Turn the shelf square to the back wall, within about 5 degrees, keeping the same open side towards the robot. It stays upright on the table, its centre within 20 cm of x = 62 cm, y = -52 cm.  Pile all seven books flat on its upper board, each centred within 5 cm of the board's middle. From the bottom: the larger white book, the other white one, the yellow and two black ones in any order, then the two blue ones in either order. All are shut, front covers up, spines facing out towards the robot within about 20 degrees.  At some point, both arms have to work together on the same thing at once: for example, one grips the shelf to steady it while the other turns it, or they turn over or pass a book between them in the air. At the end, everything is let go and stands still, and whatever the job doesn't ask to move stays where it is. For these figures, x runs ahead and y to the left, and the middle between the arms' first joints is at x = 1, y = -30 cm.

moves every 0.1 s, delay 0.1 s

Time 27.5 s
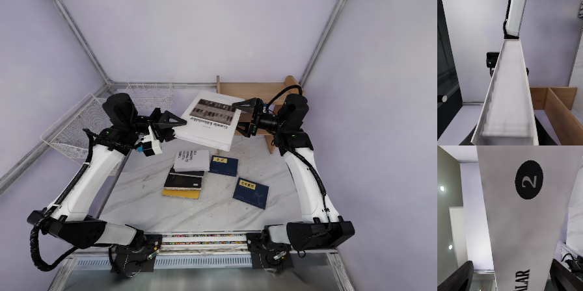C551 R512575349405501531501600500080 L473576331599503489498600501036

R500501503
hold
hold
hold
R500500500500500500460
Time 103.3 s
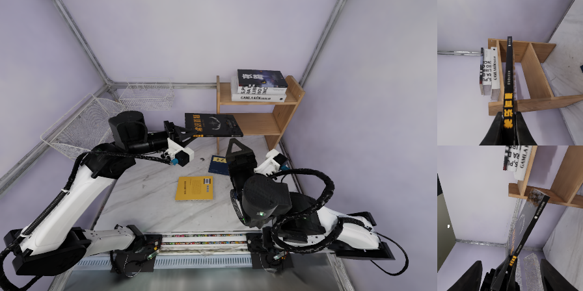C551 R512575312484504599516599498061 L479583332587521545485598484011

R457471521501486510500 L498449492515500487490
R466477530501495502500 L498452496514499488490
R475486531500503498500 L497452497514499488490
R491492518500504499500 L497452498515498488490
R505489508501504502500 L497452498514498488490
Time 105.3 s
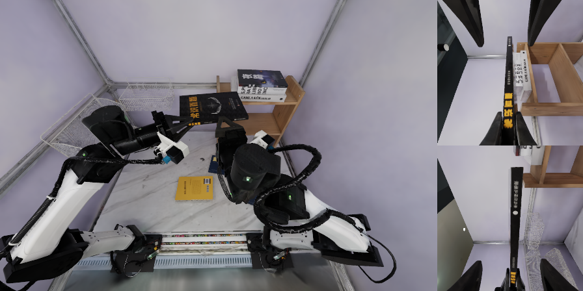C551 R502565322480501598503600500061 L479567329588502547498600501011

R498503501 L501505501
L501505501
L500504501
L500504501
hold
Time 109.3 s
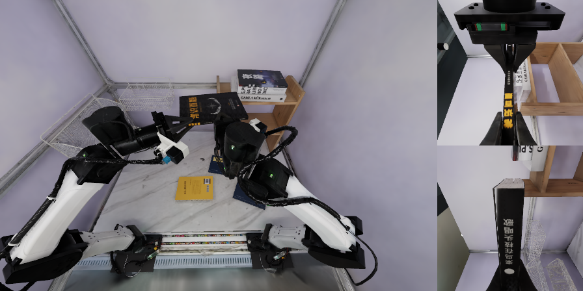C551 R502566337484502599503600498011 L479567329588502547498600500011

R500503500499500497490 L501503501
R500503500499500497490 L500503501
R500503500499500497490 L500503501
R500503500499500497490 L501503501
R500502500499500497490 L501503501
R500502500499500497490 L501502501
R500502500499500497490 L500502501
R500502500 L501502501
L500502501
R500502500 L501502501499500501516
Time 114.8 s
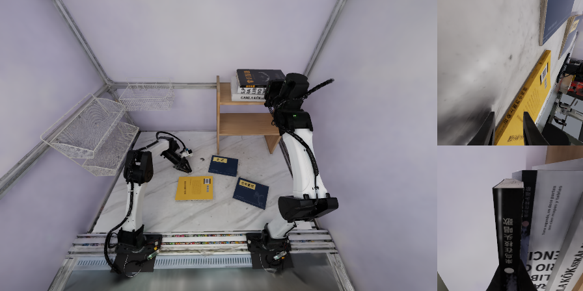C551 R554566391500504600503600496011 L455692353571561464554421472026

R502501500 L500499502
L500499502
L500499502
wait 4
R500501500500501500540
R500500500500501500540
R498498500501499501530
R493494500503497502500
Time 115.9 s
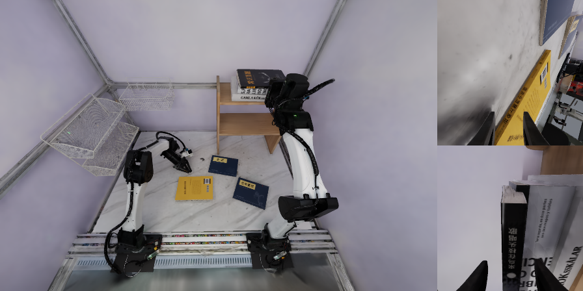C551 R556568391505506600505600493050 L455692353571561464554421472026

R492493500503496502500
R492493500503496502500
R492493500503496502500
R492493499503496502500
R493493499503497502500
R494493499503497502500
R496493499503498502500
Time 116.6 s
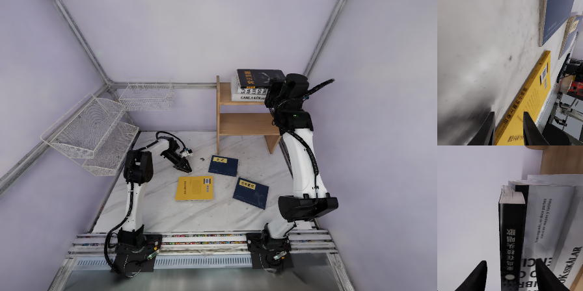C551 R556568391504506600505600494051 L455692354571561464554421472026

R498495499
R498497499
hold
hold
hold
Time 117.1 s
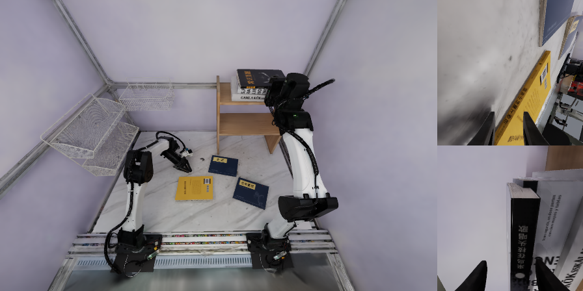C551 R555566391502504600503600496051 L455692354571561464554421472026

hold
hold
R501501493499500500530
R501500487500501500530
R503498471501502498515
R505489454503503496500
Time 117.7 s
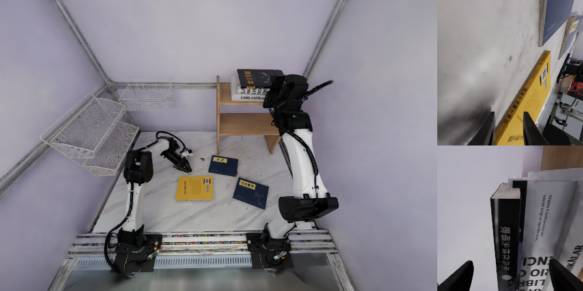C551 R555569391502506600503600494080 L455692354571561464554421472026

R509468440512509485500
R514450435520515474500
R513442442527525456500
R511440452531533443500
R502454464530536436500
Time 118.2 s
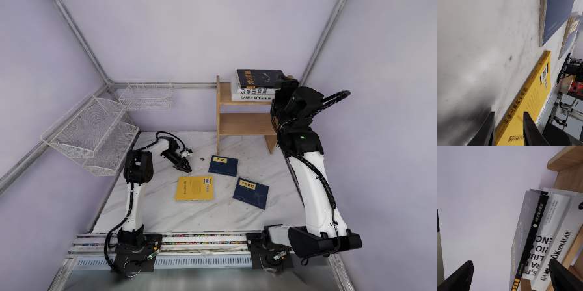C551 R556559370512487598529595509080 L455692354571561464554421472026

R495464469529537435500
R488474473528536435500
R482476472529533436500
R481483480527530438500
R477493490523527440500
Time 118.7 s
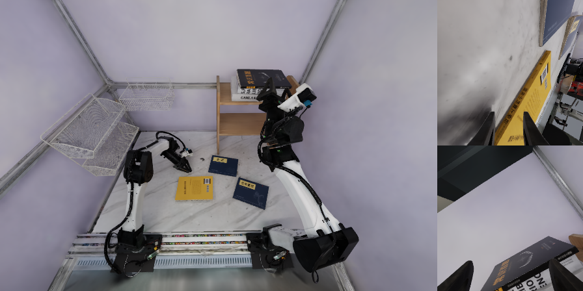C551 R549554363516445582590542510080 L455692354571561464554421472026

R483510510513520453500
R490524526503514465500
R499527544495506483500
R505526556490500497500
R505519559490498502500
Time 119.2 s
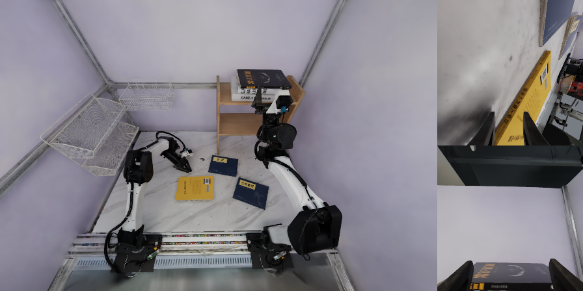C551 R545560372501432574600496496080 L455692354571561464554421472026

R504511555492499503500
R503506546494499502500
R502505542495499501500
R503506538495500501500
R504509537494501500500
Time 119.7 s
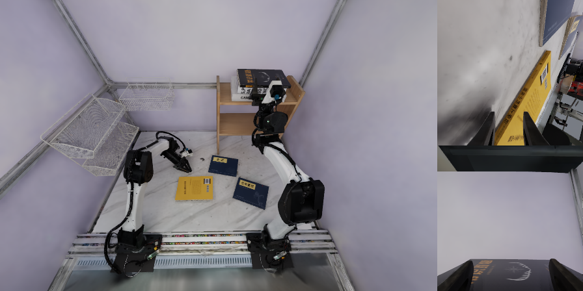C551 R546560388501433574600498497080 L455692354571561464554421472026

R504510527495501500500
R505509518496501501500
R505512497496501501500
R505515480497502500500
R500529467491501498500
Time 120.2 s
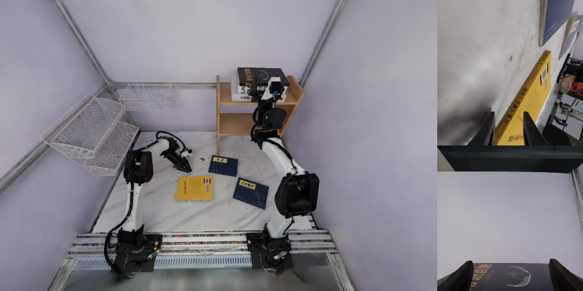C551 R546561390501433574600498497080 L455692354571561464554421472026

R494533457487499496500
R467547474479493492500
R439563496470486487500
R415584514464481483500
R405604522458478479500
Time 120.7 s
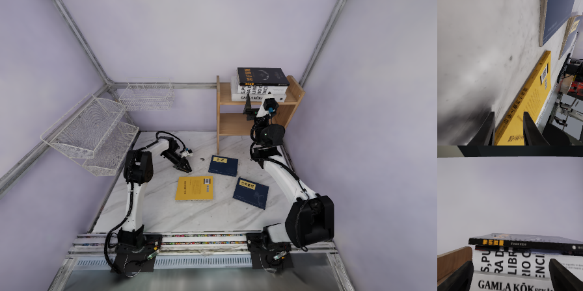C551 R535575377490447584599492507080 L455692354571561464554421472026

R404609511459477478500
R405606500462477477500
R409606485465476476500
R413604474466476475500
R420602460468476474500
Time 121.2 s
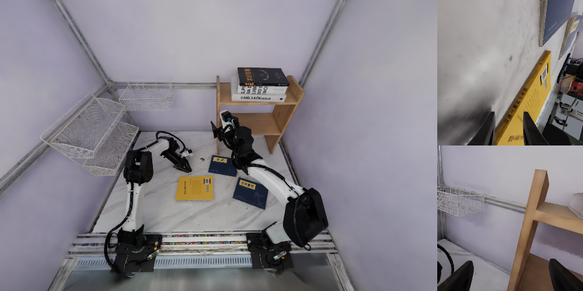C551 R496607375453491588587480545080 L455692354571561464554421472026

R426600451470475474500
R435596439471475473500
R443593431472474473500
R454589420474474472500
R463586413475473471500
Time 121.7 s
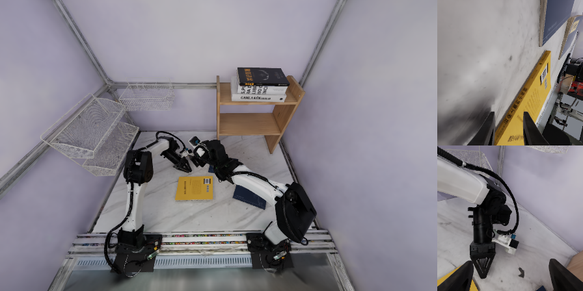C551 R466640352430536562559479578080 L455692354571561464554421472026

R476583406476472470500
R486583401475472469500
R496577399477472469500
R503572397479472469500
R501559411485475477500
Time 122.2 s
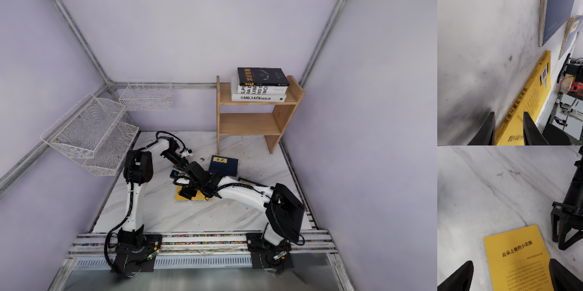C551 R454666315431569522520488597080 L455692354571561464554421472026

R497549426490479484500
R495545457495488493500
R495546481499494498500
R506549492498498495500
R515548495496500491500
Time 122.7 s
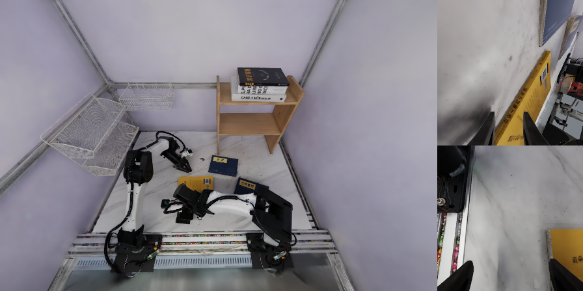C551 R451682292438579502497495600080 L455692354571561464554421472026

R514533496497500492500
R511520497497500494500
R507512498498500496500
R507510498498500496500
R508511498498500495500
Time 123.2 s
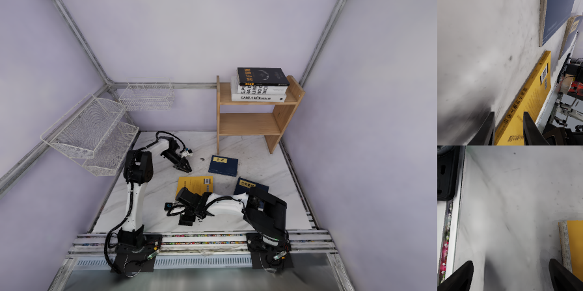C551 R453689292441581501497496600080 L455692354571561464554421472026

R508512498498500495500
R508512497498500495500
R508510497498500495500
R507507498498500496500
R505504499
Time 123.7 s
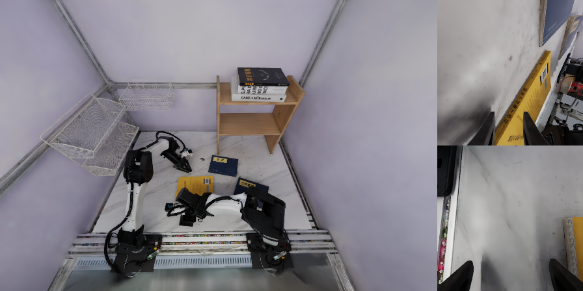C551 R454692291443582500497497600080 L455692354571561464554421472026

R502502499
hold
hold
hold
hold
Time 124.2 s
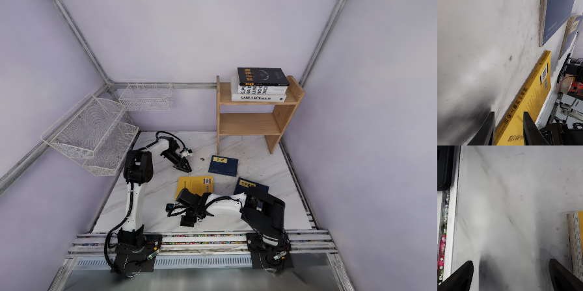C551 R455693291445583499497498600080 L455692354571561464554421472026

hold
R496499502501499503500 L500502502501500499500
R492499504502498505500 L500504504503500499500
R493504505502498504500 L500507504504499499500
R494508506502497503500 L500509504504499499500
R498508509501497501500 L499509495
R500507511 L499508489
R499501516502499501500 L499505481498499500500
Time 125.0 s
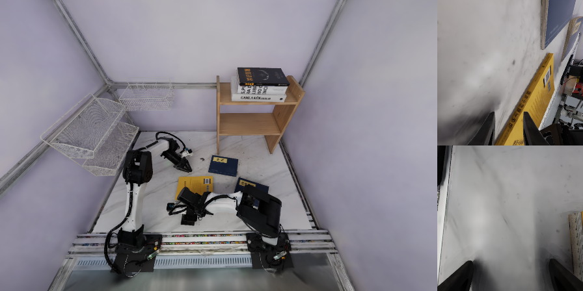C551 R455696294445583498495499600080 L455693353571562467554422469026

R497499518503501501500 L499504479496500501500
R496498519504503501500 L499503479494500501500
R495496519505504501500 L499502480493500502500
R495496515505503501500 L499503484494500501500
R494495512504503501500 L499503487495500501500
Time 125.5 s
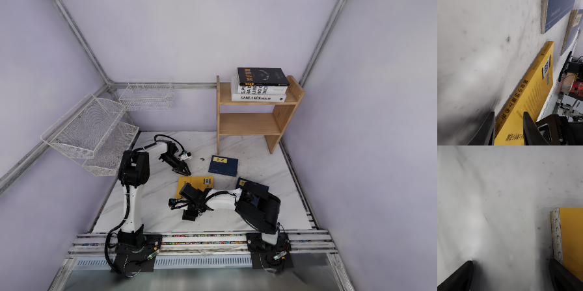C551 R455696298444583500497498600080 L454693348571561465554421472026

R495495512504502501500 L500503490496500501500
R495495511504502501500 L500504491496500501500
R495495511504502501500 L500504492496500501500
R495496511504502501500 L500504492496500501500
R495496511504502501500 L500504492497500501500
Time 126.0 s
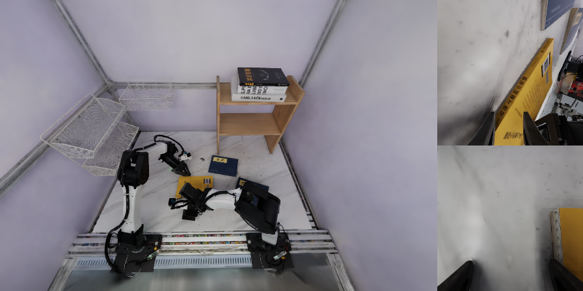C551 R455696298444583500497497600080 L454693347571561465555421473026

R496496510504502501500 L500504492497501501500
R496495509504502502500 L500504492496501501500
R496495509504502502500 L500503492496501501500
R496496509503502502500 L500503492496501501500
R496496509503502502500 L500503493496501501500
R496496508503502502500 L500503493496501501500
R496496508503502502500 L500503493496501501500
R496496508503502502500 L500503493496501501500
R496496508503502502500 L500503493496500501500
R496496508503502502500 L500503493496500501500
R496496508503502502500 L500503493496500501500
R496496508503502502500 L500503493496500501500
R496496508503502502500 L500503493496500501500
R496496508503502502500 L500503493496500501500
R497496512505503501500 L499502491494501501500
R498497516507505501500 L498501488493501502500
R499497519508506500500 L498498486491501503500
R501498522508507500500 L498496483490501503500
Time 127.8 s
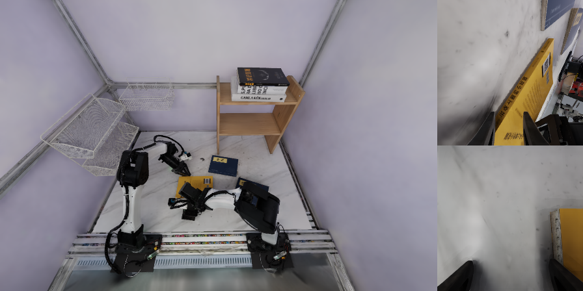C551 R455696298445583500497498600080 L454693347571561466555421472026

R501498521508506500500 L498492483489500503500
R501498521507506500500 L499487482489500502500
R501498521507506500500 L499482481488500502500
R501498520507506500500 L498477480488500503500
R500497520507506501500 L498468477488500503500
R500497521507507501500 L498460475488500503500
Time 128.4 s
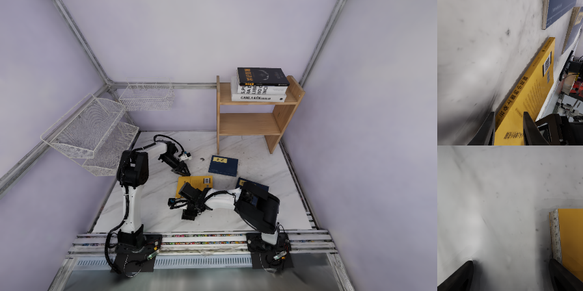C551 R454696298444583501497497600080 L453692347570563465556422472026

R496494523507509503500 L499452474488500502500
R492491526507512506500 L500447472489499502500
R486484531508519513500 L503447471490498500500
R480477536509526519500 L505448472492496498500
R480473536510533526500 L507452470491493495500
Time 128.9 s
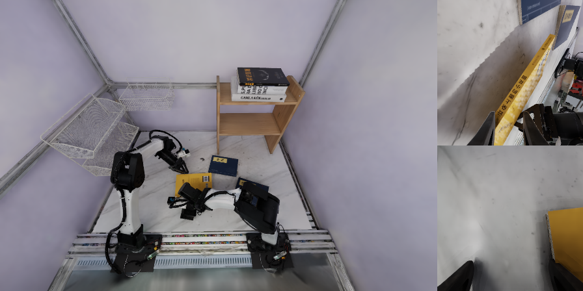C551 R452695299442581504503498600079 L452680345569565467557424469026

R481469535510538530500 L509456470491490492500
R487470532510540531500 L508463467490488490500
R493470531509540530500 L507468468491487489500
R497476526508537527500 L505475468491487490500
R500483521506533523500 L503482471493488491500
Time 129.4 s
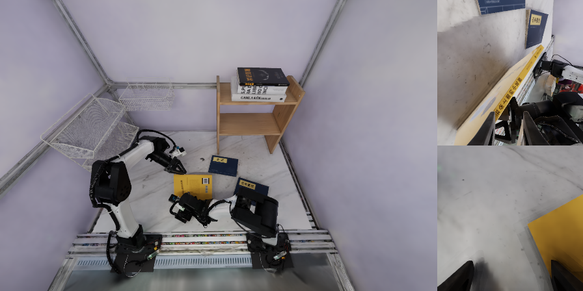C551 R447693302429564530536496593079 L454664334579555474551417477026

R506502506502523513500 L501490474496489493500
R511520493499514503500 L499496477499490495500
R511526481496503497500 L499493487506492495500
R508528470494493493500 L500485497514493494500
R505524468493490493500 L501484504516496494500
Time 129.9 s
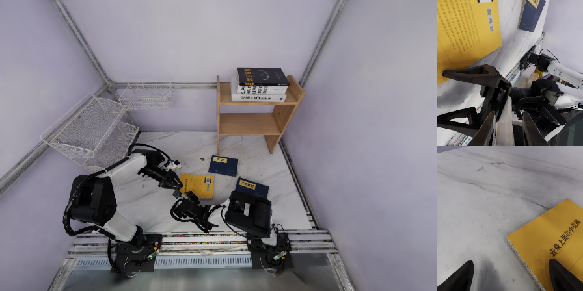C551 R447691310433550555561494579079 L453663315583549473551414499026

R506522471493490493500 L501487506514497494500
R507522474493491494500 L502489512512498494500
R508521476493492494500 L502491514511498495500
R508520477493493494500 L503490516511498495500
R508520477493493495500 L503490516512498494500
